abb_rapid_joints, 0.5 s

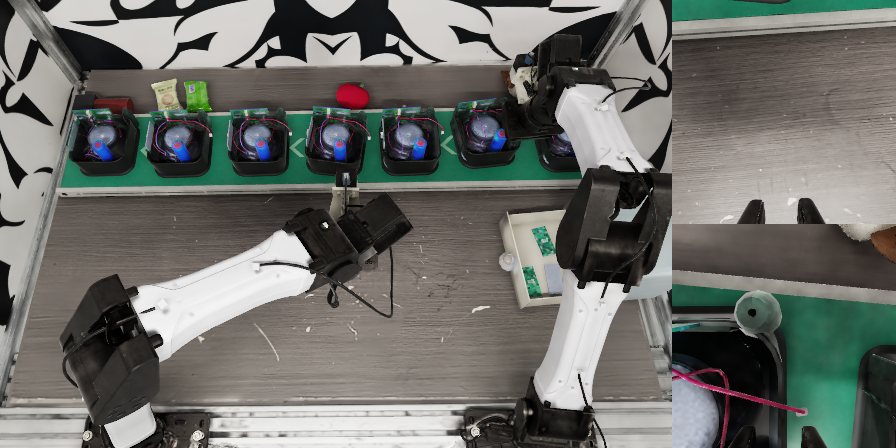R joints -5 132 113 -50 -4 -10, 533 -350 76, 36 3 -93, 9 -100 0, 21. L joints -57 109 88 -51 -23 -49, 288 -20 128, 48 -3 -88, -7 -100 0, 16. Camera -17 -20 881, 41 2 -91, -1 -100 -2
T_ROB_R: MoveAbsJ [-5.5,131.6,113.1,-50.4,-3.7,-10.3], vmax, fine, tool0;
T_ROB_R: g_MoveTo 20.8;
T_ROB_L: MoveAbsJ [-56.9,108.9,88.1,-50.6,-22.7,-49.2], vmax, fine, tool0;
T_ROB_L: g_MoveTo 16.5;

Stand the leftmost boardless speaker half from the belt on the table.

T_ROB_R: MoveAbsJ [-5.4,131.9,114.4,-51.7,-3.3,-10.4], vmax, fine, tool0;
T_ROB_R: g_MoveTo 0.0;
T_ROB_L: g_MoveTo 17.3;
